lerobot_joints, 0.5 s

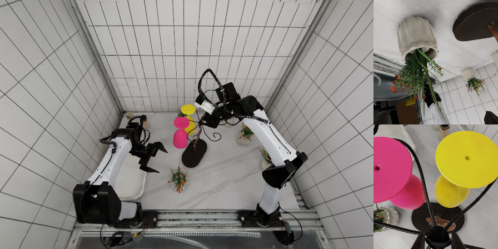R joints 31 107 126 -70 -20 -21, 357 -15 341, 32 60 -73, 87 -49 -1, 25. L joints -2 79 69 -80 41 -67, 213 183 207, -4 -66 -75, 89 -36 27, 93. Camera -124 66 878, 65 -1 -76, -1 -100 1
{"right_j1.pos": 31.4, "right_j2.pos": 106.9, "right_j3.pos": 126.1, "right_j4.pos": -69.8, "right_j5.pos": -20.1, "right_j6.pos": -21.1, "right_grip.pos": 27, "left_j1.pos": -1.9, "left_j2.pos": 78.7, "left_j3.pos": 68.8, "left_j4.pos": -79.7, "left_j5.pos": 41.2, "left_j6.pos": -66.7, "left_grip.pos": 100}

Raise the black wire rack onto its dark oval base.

{"right_j1.pos": 32.6, "right_j2.pos": 112.4, "right_j3.pos": 131.8, "right_j4.pos": -68.3, "right_j5.pos": -18.2, "right_j6.pos": -18.0, "right_grip.pos": 21, "left_j1.pos": -1.9, "left_j2.pos": 78.7, "left_j3.pos": 68.8, "left_j4.pos": -79.7, "left_j5.pos": 41.2, "left_j6.pos": -66.7, "left_grip.pos": 100}
